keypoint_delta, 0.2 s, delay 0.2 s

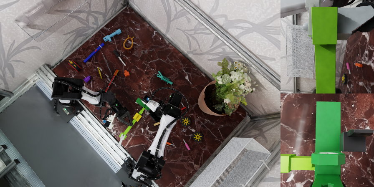R 58 1032 133, -48 85 23, 59 13 80, 24. L -55 1018 50, 62 1 -79, -11 99 -7, 18. Camera 1166, 0 98 21, 100 0 0

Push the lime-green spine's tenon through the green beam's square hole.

R492498489515503522487497484 L500500500502481502498517499
